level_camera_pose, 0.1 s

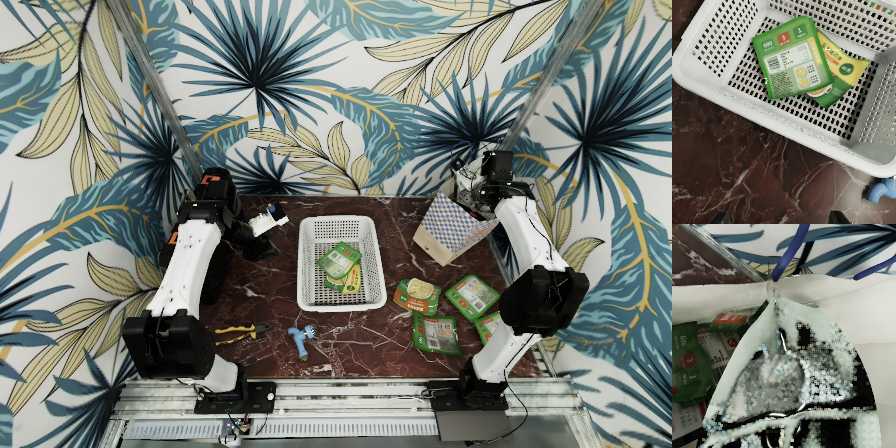R 441 600 613, 26 67 69, 71 -62 33, 45. L -161 631 429, 53 80 28, 47 -1 -88, 51. Camera 880, 2 78 62, 100 -2 0
R610650403526567569571438533045 L460658357553580528547499412051

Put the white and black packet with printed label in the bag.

R610651403526567569571438534062 L460658357553580528547500412050
